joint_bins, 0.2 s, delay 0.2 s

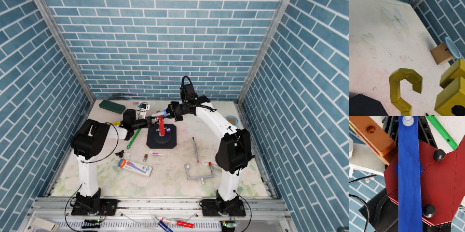R joints 24 106 97 -44 -40 97, 384 -16 242, 17 79 -60, -80 -24 -54, 14. L joints -19 120 61 43 43 -37, 456 28 119, 45 -87 -20, -53 -44 73, 13. Camera -151 -63 861, 65 -1 -76, 0 -100 1

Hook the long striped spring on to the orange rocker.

128 128 128 128 128 128 0 128 128 128 128 128 128 0
